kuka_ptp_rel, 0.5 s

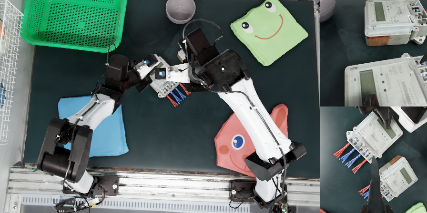R joints 36 125 136 -84 -2 -58, 376 -17 215, 20 20 -96, 97 7 22, 18. L joints -16 112 56 15 31 26, 429 97 63, 49 -67 -56, -82 -58 -2, 0. Camera 175 59 940, 13 1 -99, 4 -100 0

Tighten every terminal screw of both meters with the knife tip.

R: PTP_REL {A1 0.04, A2 0.75, A3 1.54, A4 -1.25, A5 0.37, A6 -22.07}
R: GRIP(0.0)
L: PTP_REL {A1 -0.02, A2 -0.06, A3 -0.09, A4 0.04, A5 -0.01, A6 -0.01}
